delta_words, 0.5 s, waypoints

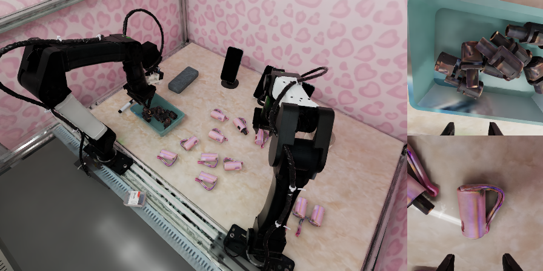R 221 656 484, 1 100 5, 97 0 -24, 40. L -228 632 600, 0 100 -1, 84 0 -55, 28. Camera 733, 0 81 58, 100 0 0

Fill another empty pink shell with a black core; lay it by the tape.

R left 7 away 15 tipaway 1 ccw 2 close 1 L right 0 tipaway 0 open 1
